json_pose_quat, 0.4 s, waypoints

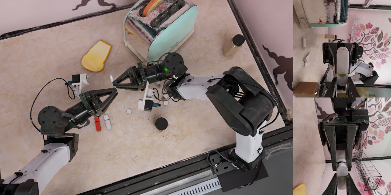R 358 36 172, -1 100 7, 2 -7 100, 16. L 334 57 174, 27 -96 -3, 4 -2 100, 15. Camera 164 7 750, 21 -8 -97, -30 -95 1
{"right": {"position": [0.358, 0.036, 0.172], "rotation": [0.010, -0.006, -0.681, -0.732], "gripper": 0.016}, "left": {"position": [0.334, 0.057, 0.174], "rotation": [0.692, 0.709, 0.108, 0.082], "gripper": 0.015}}

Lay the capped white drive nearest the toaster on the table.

{"right": {"gripper": 0.000}, "left": {"position": [0.335, 0.058, 0.172], "rotation": [0.692, 0.709, 0.110, 0.084], "gripper": 0.034}}
